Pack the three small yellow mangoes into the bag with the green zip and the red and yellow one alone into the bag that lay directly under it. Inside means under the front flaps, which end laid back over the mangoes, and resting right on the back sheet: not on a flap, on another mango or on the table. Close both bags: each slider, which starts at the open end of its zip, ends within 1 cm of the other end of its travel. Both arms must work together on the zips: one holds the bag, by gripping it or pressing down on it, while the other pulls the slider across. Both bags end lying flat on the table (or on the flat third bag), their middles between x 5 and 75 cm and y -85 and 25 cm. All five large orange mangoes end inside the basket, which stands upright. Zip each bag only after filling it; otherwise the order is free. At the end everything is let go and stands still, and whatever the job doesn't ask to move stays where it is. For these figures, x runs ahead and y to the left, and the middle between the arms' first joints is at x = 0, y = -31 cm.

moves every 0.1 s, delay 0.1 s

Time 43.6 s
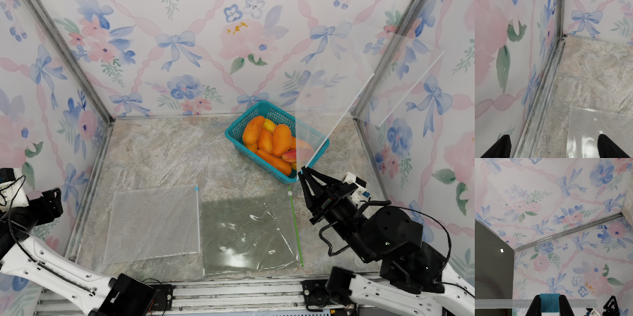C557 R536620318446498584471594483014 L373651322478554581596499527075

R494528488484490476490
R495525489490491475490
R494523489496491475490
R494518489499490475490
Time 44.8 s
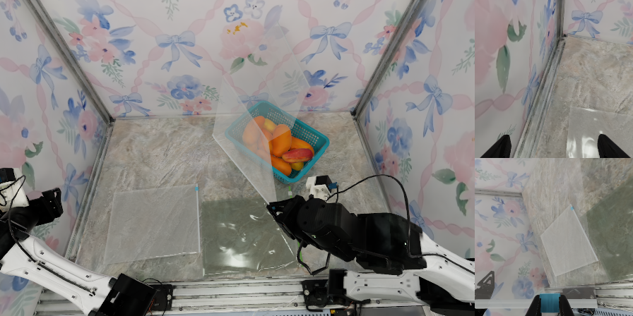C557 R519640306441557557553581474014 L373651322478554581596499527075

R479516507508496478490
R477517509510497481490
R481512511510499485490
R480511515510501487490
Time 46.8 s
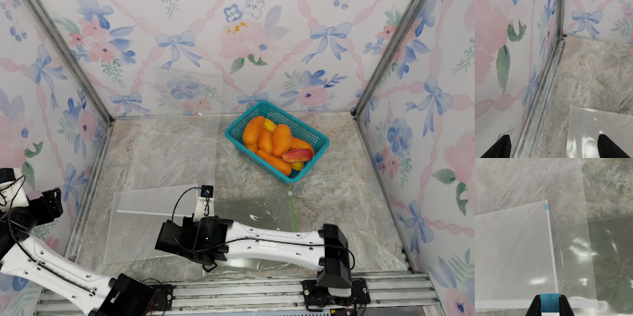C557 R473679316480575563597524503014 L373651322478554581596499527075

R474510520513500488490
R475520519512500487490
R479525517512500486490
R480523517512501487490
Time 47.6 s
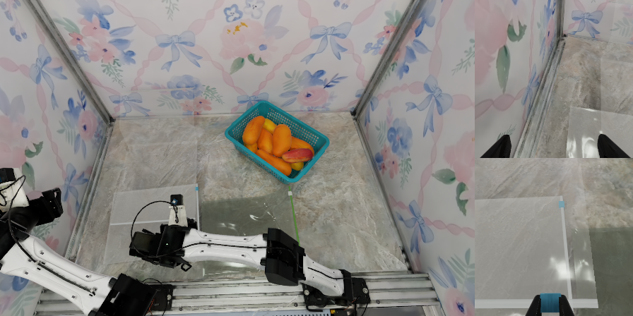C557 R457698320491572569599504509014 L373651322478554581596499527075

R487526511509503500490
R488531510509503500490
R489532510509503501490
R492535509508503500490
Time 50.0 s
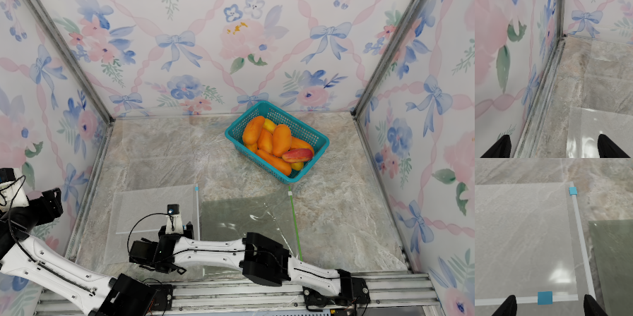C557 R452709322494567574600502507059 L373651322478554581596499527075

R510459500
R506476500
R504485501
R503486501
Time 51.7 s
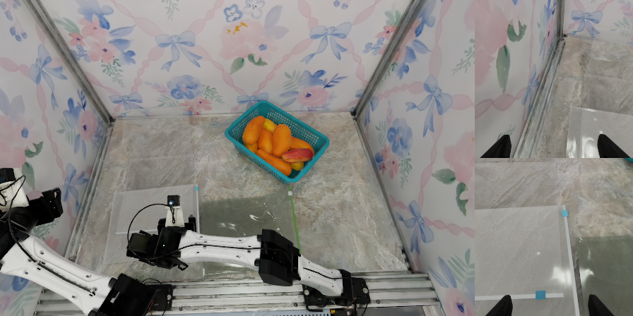C557 R455698322491567574600504508060 L373651322478554581596499527075

R500503500
R501503500
R500503500
R500503500
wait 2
R513500508500506501500
R526499516499511503500
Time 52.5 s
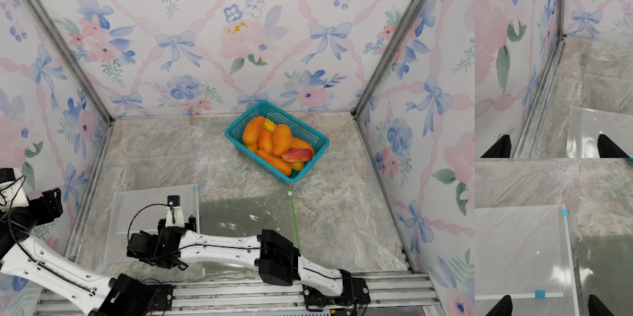C557 R455698322492567573600503508060 L373651322478554581596499527075

R534497521499515504500
R538490524500517507500
R537486523501518509500
R536487519501517508500
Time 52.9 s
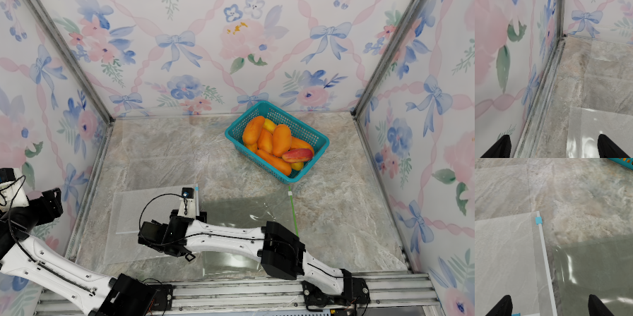C557 R465700330501568573600505494060 L373651322478554581596499527075

R535489520500517508500
R537492520500518507500
R537493519500517506500
R539493519500517506505
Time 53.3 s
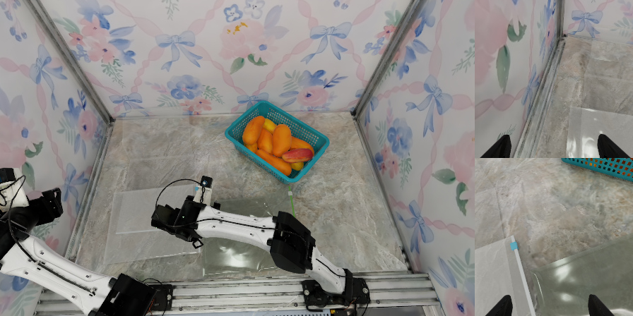C557 R475697338509568572596512476060 L373651322478554581596499527075

R539492519500517507505
R537492518499516506500
R537492518499517506500
R538493518499517506500
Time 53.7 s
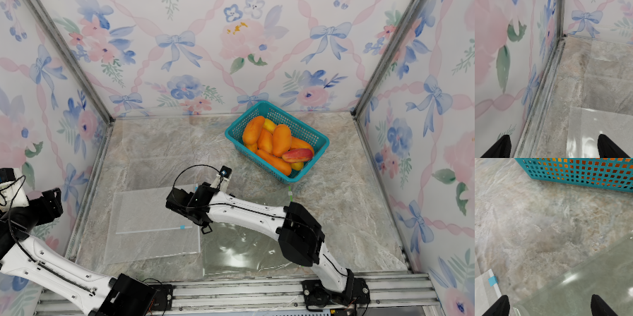C557 R487696346518569570590518459064 L373651322478554581596499527075

R538495516499516505500
R539494516499517505500
R539493517499517506500
R537494516499516505500
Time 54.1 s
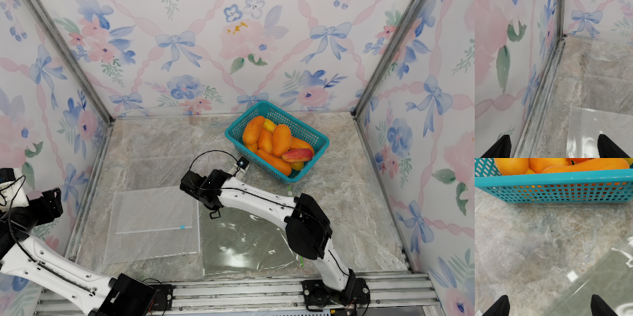C557 R498695354526571565580522444064 L373651322478554581596499527075

R538494516499516505505
R538494516499516505505
R536494515498516505500
R537493516498516505500
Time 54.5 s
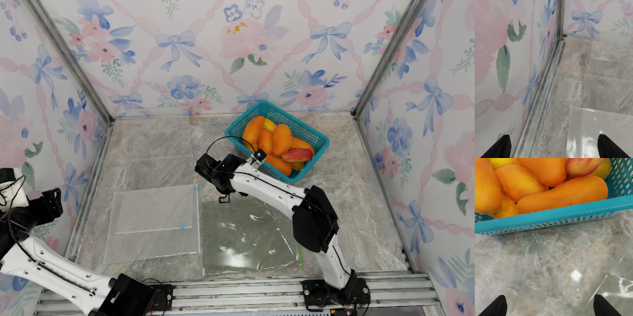C557 R510694362533573559567526431068 L373651322478554581596499527075

R537491517499516506500
R534491517499516506500
R534492517499516505500
R533492518499516505500
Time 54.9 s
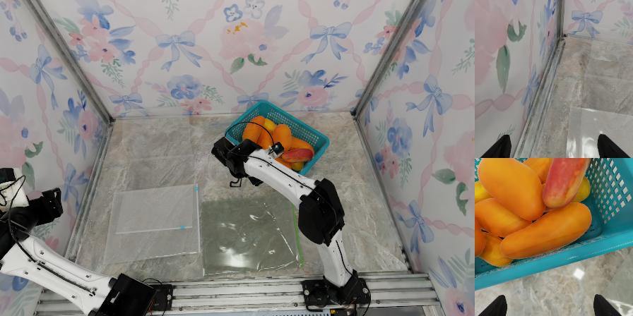C557 R522692369539576552552529419068 L373651322478554581596499527075

R532498516498515504500
R534504517496516504500
R533509516495516503500
R529510515495515503500
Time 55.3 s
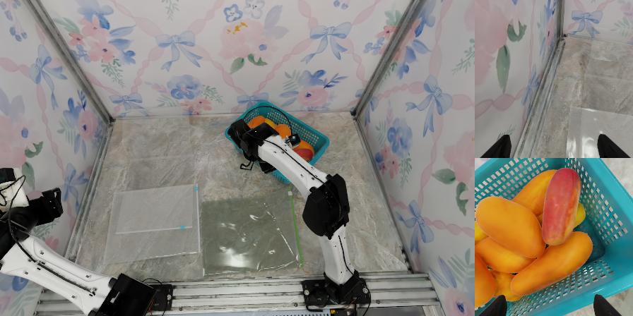C557 R533688377542578547535534413068 L373651322478554581596499527075

R524514510494512501500
R518517506493509500500
R513519504493507499500
R510518503493506499500
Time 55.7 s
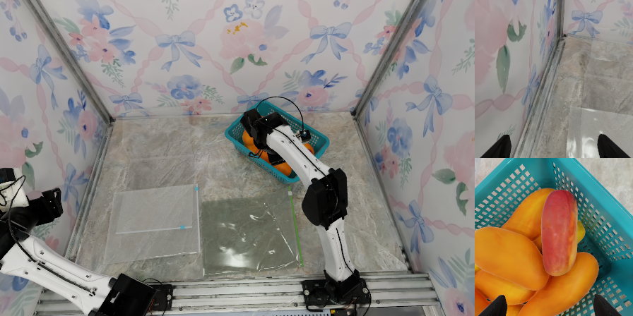C557 R542690383546580539521532408068 L373651322478554581596499527075

R509516502494505499500
R508514501494504499500
R508513500495503499500
R507513501495503499500
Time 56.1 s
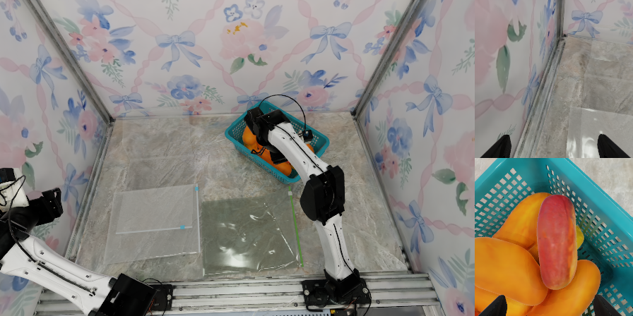C557 R544692385547581535517530406068 L373651322478554581596499527075

R506513501495503499500
R505514501495503498500
R504513500495502498500
R502510498495501498500
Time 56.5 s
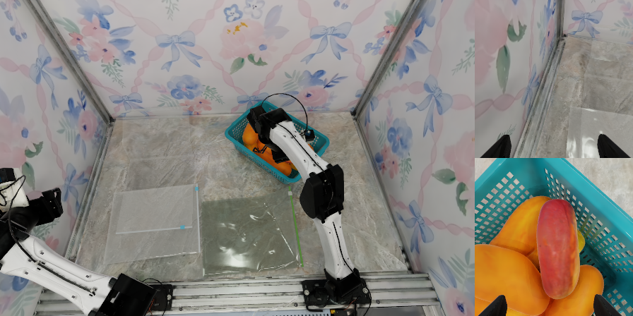C557 R546693386548582533515529406068 L373651322478554581596499527075

R501508497496501498500
R501508497496501499500
R501509497496501499500
R501509497496501499500
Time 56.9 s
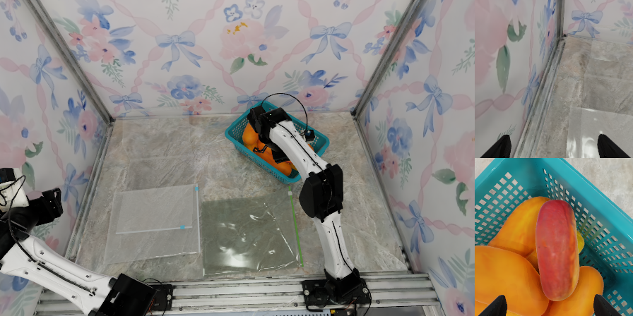C557 R546694386548582532514529405068 L373651322478554581596499527075

R501508498497500499500
R501505498
hold
hold
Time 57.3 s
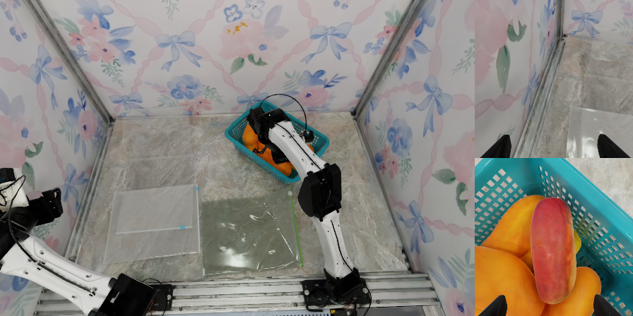C557 R546695386549582530514526405068 L373651322478554581596499527075

hold
R510510504497502499500
R519517509496503499500
R526527512496503499500
R526531512
R521532512
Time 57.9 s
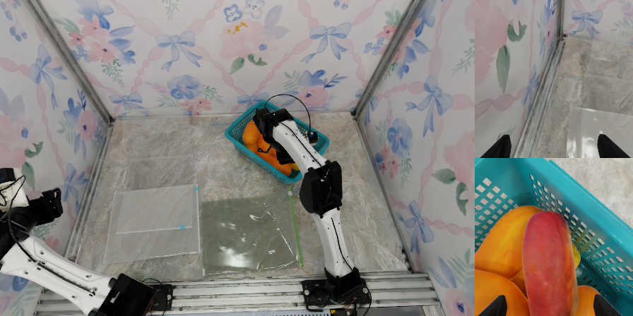C557 R555703388552583522509520402068 L373651322478554581596499527075

R515530514503498501500
R506514515505497502500
R500501513506497502500
R497492511506498502500
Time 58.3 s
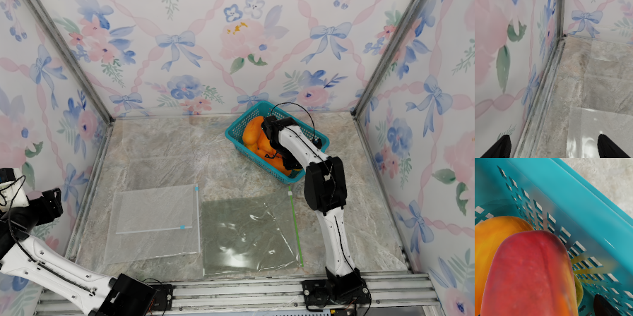C557 R559713389552583520510517402068 L373651322478554581596499527075

R496491508505498501500
R497491506504498501495
R497491506504498501495
R497491505504499501492
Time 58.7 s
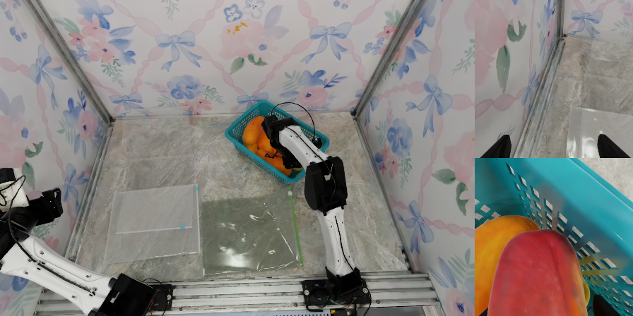C557 R559713390552583522510519402065 L373651322478554581596499527075

R498491503503499501492
R498492502502499501492
R499494500501500500492
R500497499500500500492
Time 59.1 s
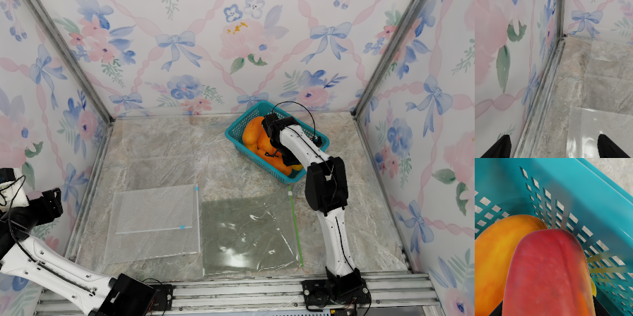C557 R558711391551583524511522403054 L373651322478554581596499527075

R500499499500500500492
R501500499500500500492
R500500499500500500492
R500500499500500500492
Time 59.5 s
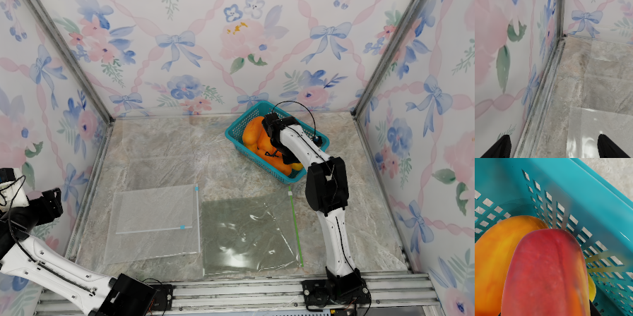C557 R558711391551583525511522403044 L373651322478554581596499527075

R500500500500500500492
R500500500500500500492
R500500500500500500495
R500500500500500500495
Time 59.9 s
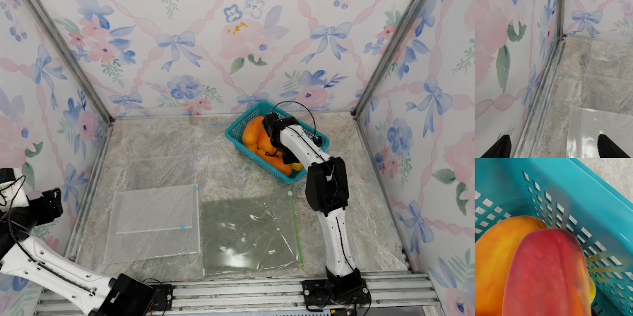C557 R559711391551583525511522403041 L373651322478554581596499527075

R500487502500500500506
R500474504
R500457506502499500500
R501452504503497499500
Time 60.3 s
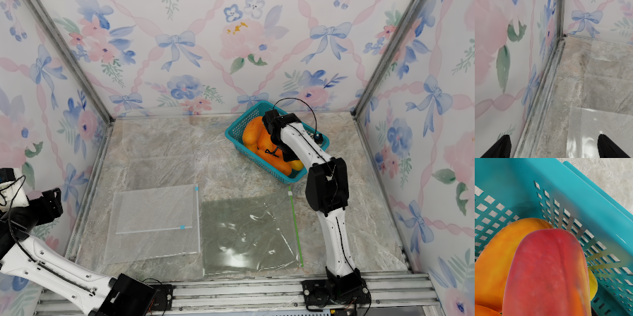C557 R558705393549582527511525404041 L373651322478554581596499527075

R502453498502495498500
R503450496503494497500
R503459497504495497500
R504471498503497497500
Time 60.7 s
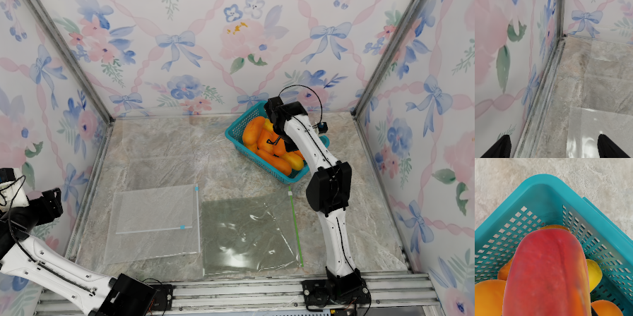C557 R558691394547582533514530406041 L373651322478554581596499527075

R504487498501498497500
R503498500499499497500
R503500501499500497500
R503500501
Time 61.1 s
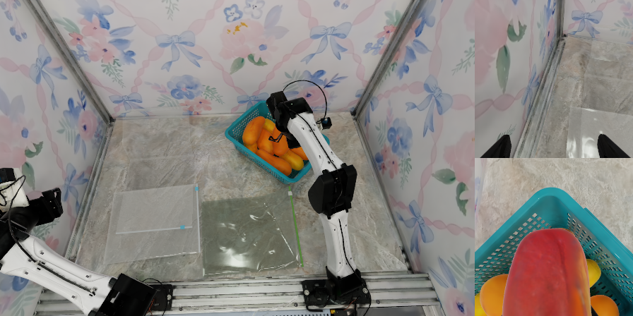C557 R558686393546581536516532407041 L373651322478554581596499527075

R502500502
R502503503
R501505502
R500507502
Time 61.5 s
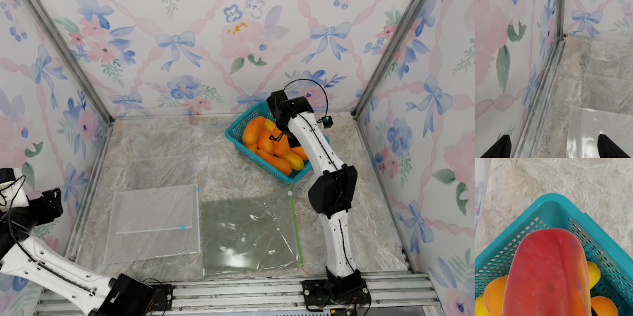C557 R559684393548580537516533407041 L373651322478554581596499527075

R500507501
R499505501
R499502501
hold
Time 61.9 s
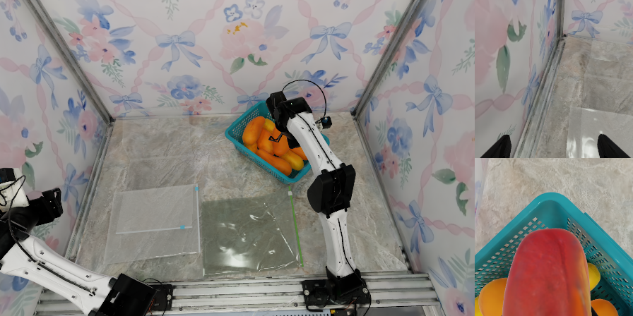C557 R559685393549580535517531406041 L373651322478554581596499527075

hold
hold
hold
R485501497501494500500
R470502495502488500500
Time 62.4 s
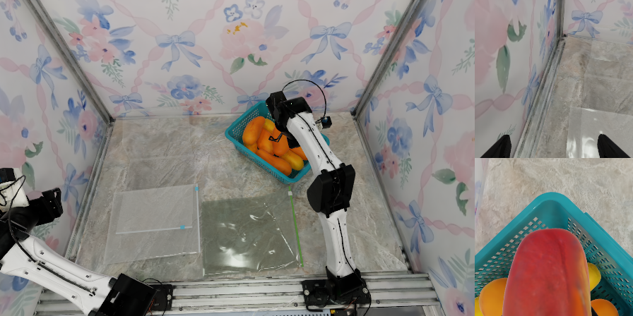C557 R559686393549580535517531406041 L373651322478554581596499527075

R457502493503484500500
R450491496508482502500
R451483499510482503500
R455482499510482503500
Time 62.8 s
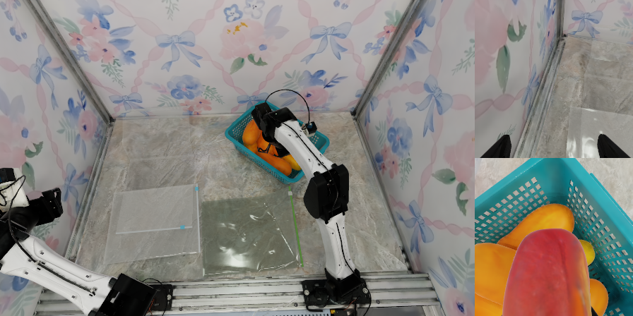C557 R546691389545580540532527409041 L373651322478554581596499527075

R456485499509482503500
R455488497508482502500
R454488497508482503500
R453488497508482503500
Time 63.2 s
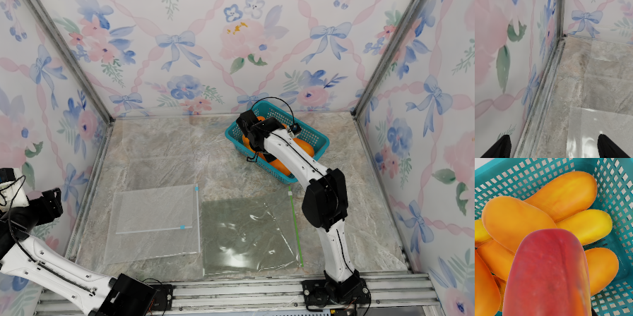C557 R532692387536579550549530418041 L373651322478554581596499527075

R453487497508482503500
R453486498508482504500
R452486497508481504500
R452486496507481504500
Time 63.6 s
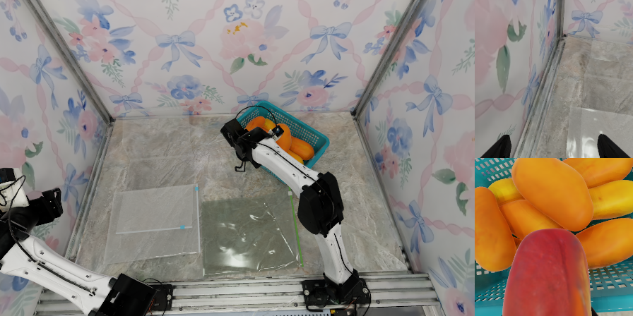C557 R518693384526577558563532429041 L373651322478554581596499527075

R452486496507481504500
R450486496507481505500
R449489495506480505500
R449490494505480505500
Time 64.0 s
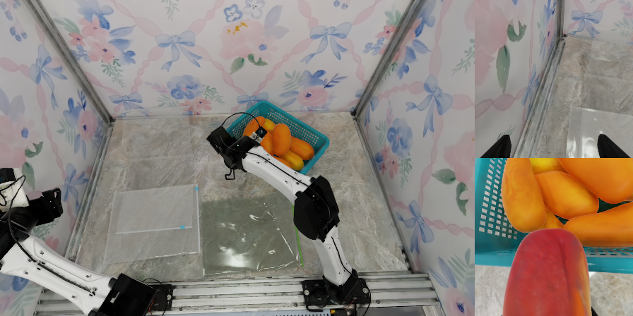C557 R505693382515574565575534444041 L373651322478554581596499527075

R448493494505480505500
R447495494504480505500
R446498495504480504500
R445501495503479504500
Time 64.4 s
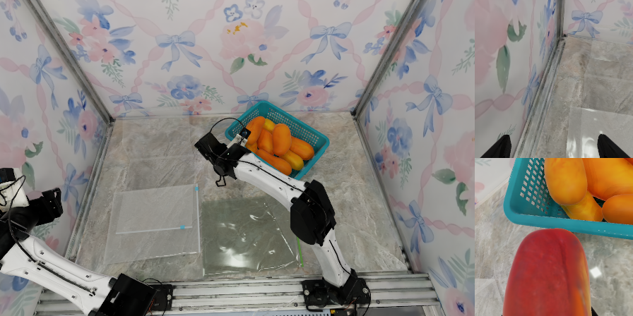C557 R492691378502572570584536460041 L373651322478554581596499527075

R442502496503479504500
R442500496503479505500
R440496496504479505500
R440495495504478505500
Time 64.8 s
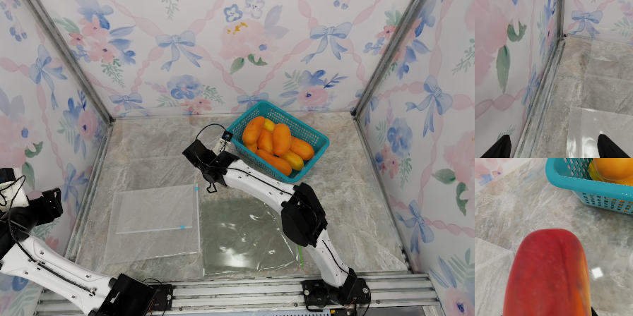C557 R478694376491571570591535476041 L373651322478554581596499527075

R441495495504478505500
R441497494503478505500
R441497493503478505500
R441496493503478505500
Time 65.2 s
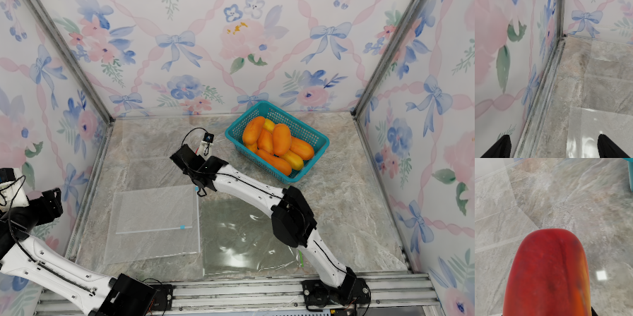C557 R464695373478570568593535495041 L373651322478554581596499527075

R441499492503477505500
R441501491503476505500
R447502491503478505500
R452511493502483505500
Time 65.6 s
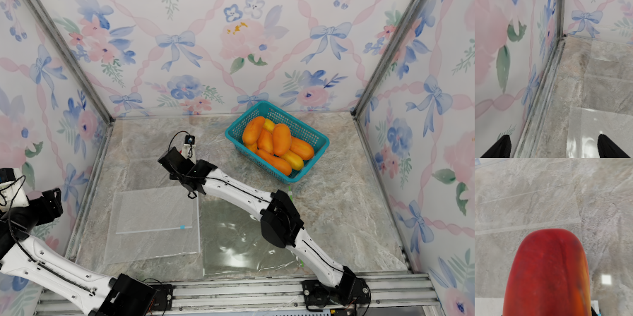C557 R450697371465569564593535513041 L373651322478554581596499527075

R455518495502488505500
R457524497501491506500
R464532497500493505500
R471536496500495505500
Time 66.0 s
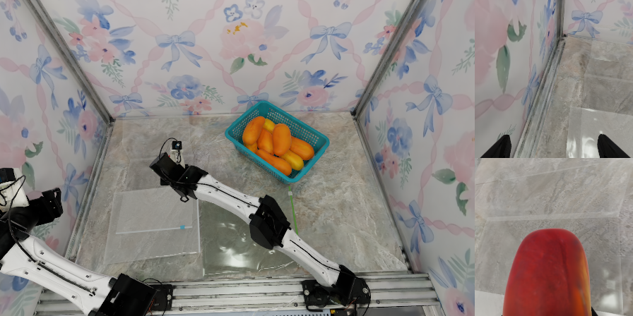C557 R439705371459567561591535523041 L373651322478554581596499527075

R478524497500496505500
R481517499501497507500
R483516499501497507500
R485509499501497508500
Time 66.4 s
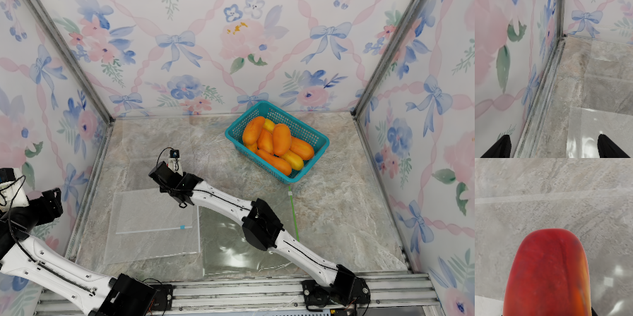C557 R436717370460569560591533523041 L373651322478554581596499527075

R486502499501497507500
R485494499502497508520
R485488500502497508520
R486489499501497508513
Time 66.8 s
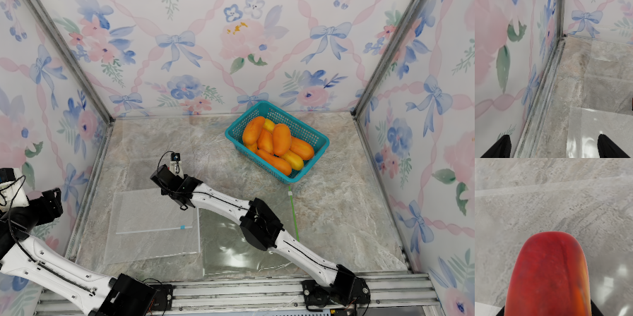C557 R436721370459569560591533523053 L373651322478554581596499527075

R487491498501497507500
R489492498501497506500
R491492497500498504500
R498477491500498503500 L501506513500501495500
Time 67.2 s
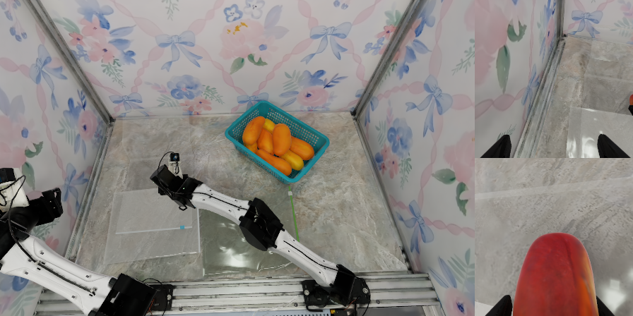C557 R434721370456567560590537525060 L373651322478554581596499527075

R504464486 L503513526500501489500
R510453482 L503519537500502485500
R510440483502501503500 L500522539500500483500
R511436485502501504500 L498522538500498483500
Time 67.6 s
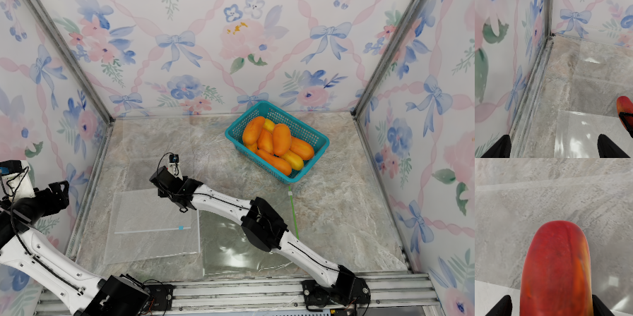C557 R435716365455568558589537527060 L376654330488555582597489522075

R513442487501502502500 L498520539500498484500
R522457489501501498495 L499520540500498484500
R529470490501499495495 L499521541500498484500
R533477491502498493500 L499520540500498484500
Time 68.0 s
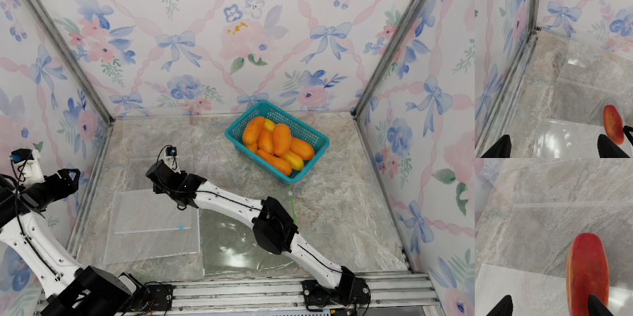C557 R437699361451565558587540529057 L376661343500557582594472520075

R534480495505494493492 L499520540501498484500
R535481499507491493495 L500519541501499483500
R534483501508488493492 L502517542502500484500
R534482506509487494492 L504515543503501483500
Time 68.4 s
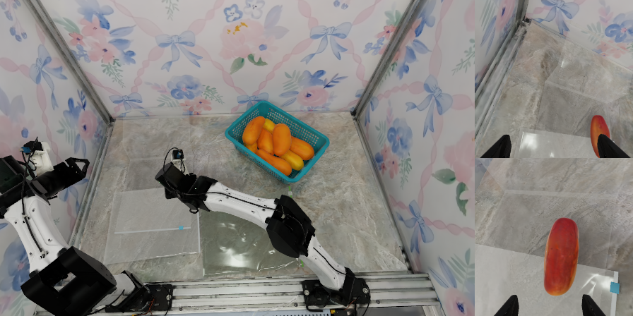C557 R447697356453568556588531536049 L376669355509558581588456521074

R535482508510487494492 L504511545504501483500
R535484506510487494492 L504507545505501484500
R534484505510486494492 L503505546505502484500
R534484504510485494492 L504505546505502484500
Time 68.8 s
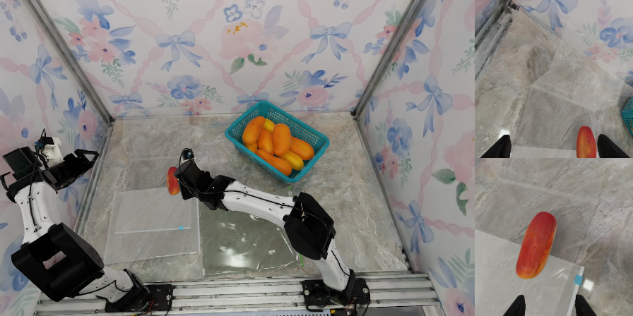C557 R459696356451569553584522549038 L378677367520556580578441521074

R533485504510485494492 L504506545505502484500
R534486503510485494492 L506508545504502484500
R534487502510485493492 L506508545504503483500
R534488502510485493492 L506508545504503483500
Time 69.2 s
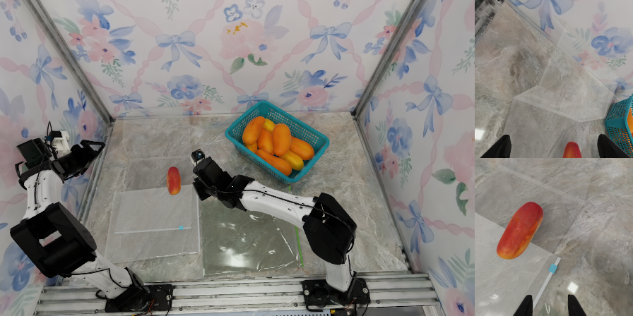C557 R470694355448569551577512563026 L378683380530550581568429519074

R522489503508489495492 L506508545504503483500
R512490503505493498492 L507509544504503483500
R503492503503497500492 L507508542504503484500
R503496502502499500493 L505504531504502487500
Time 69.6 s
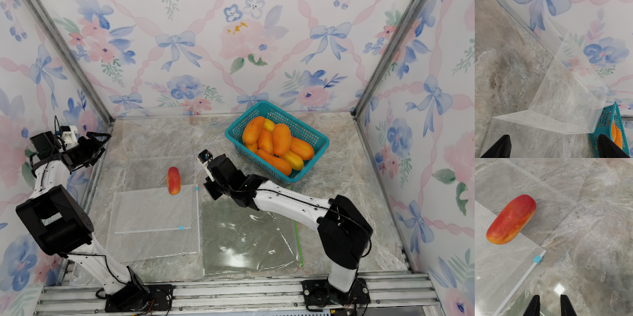C557 R476692356446568550571504571015 L379689393540543581555418517074

R504496503501500500494 L504502526503502489500
R505496503501500500495 L504499524503502490500
R504496502501500500495 L504499524504502492500
R504496502 L505503521503502492500
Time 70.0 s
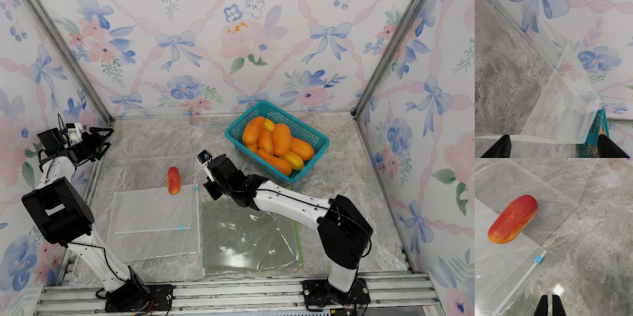C557 R476692356446568550570503572002 L379691401545537581546412515074

R503497502 L505505517502502493500
R502499501 L503503516502502494500
L503501514502502496500
L503501513502502496500
